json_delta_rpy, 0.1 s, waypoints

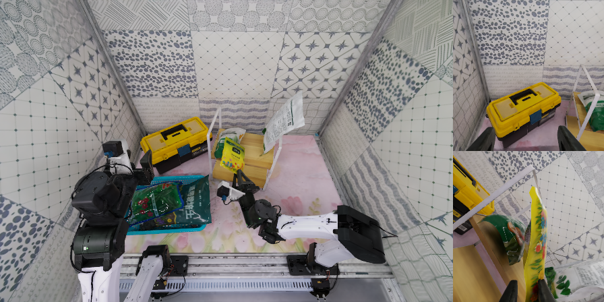R 266 5 273, 96 26 10, 6 -56 83, 17. L 224 312 450, 100 0 -8, 0 -100 1, 60. Camera -114 62 878, 63 -2 -77, -1 -100 2

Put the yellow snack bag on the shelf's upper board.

{"right": {"position": {"x": 41.1, "y": -10.9, "z": 3.0}, "rotation": {"roll": 0.4, "pitch": 0.2, "yaw": 0.6}, "grip": 0.00}, "left": {"position": {"x": -0.7, "y": -0.4, "z": -0.6}, "rotation": {"roll": -0.1, "pitch": 0.1, "yaw": 0.0}}}
